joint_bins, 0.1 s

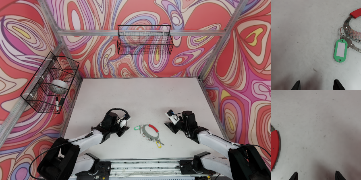R joints 17 67 19 4 -19 -21, 266 -170 60, 57 51 -65, 70 -72 5, 47. L joints -27 72 21 4 17 20, 246 123 48, 45 -55 -70, -79 -61 -2, 43. Camera -118 59 880, 63 0 -77, -1 -100 0

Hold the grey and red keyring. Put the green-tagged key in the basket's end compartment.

131 129 129 125 126 126 107 125 132 130 127 130 130 102
